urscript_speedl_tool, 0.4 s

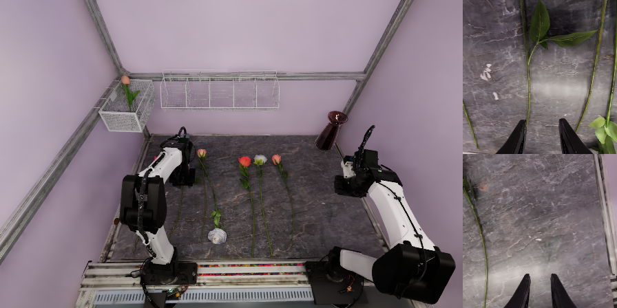R 442 692 420, 8 91 40, 99 -1 -17, 24. L -200 760 474, -7 100 3, 100 7 7, 35. Camera 866, 1 75 66, 100 -1 0

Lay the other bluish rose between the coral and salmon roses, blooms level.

speedl(in_tool([0.000, 0.000, 0.000, 0.00, 0.00, 0.00]), a=5) # right
rq_move(188) # right
speedl(in_tool([-0.046, 0.109, -0.010, -0.05, -0.06, -0.07]), a=5) # left
rq_move(159) # left
